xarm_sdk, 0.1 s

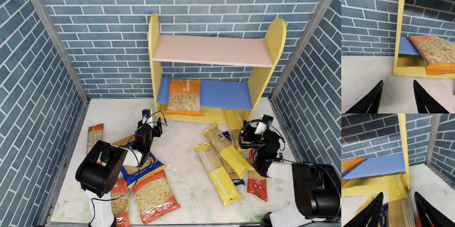R 427 -323 150, 98 -6 -18, -9 -98 -17, 60. L 482 141 126, 97 -16 -19, -14 -98 11, 61. Camera -114 59 882, 64 0 -77, -1 -100 -1
right.set_servo_cartesian([427.2, -322.7, 149.8, -135.6, -75.6, -48.7])
right.set_gripper_position(551)
left.set_servo_cartesian([481.9, 141.1, 126.3, 149.5, -77.1, 21.7])
left.set_gripper_position(557)

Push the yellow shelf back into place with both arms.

right.set_servo_cartesian([440.6, -351.5, 118.6, -176.9, -79.3, -10.4])
left.set_servo_cartesian([510.0, 140.6, 108.1, 179.3, -78.8, -6.5])
left.set_gripper_position(552)
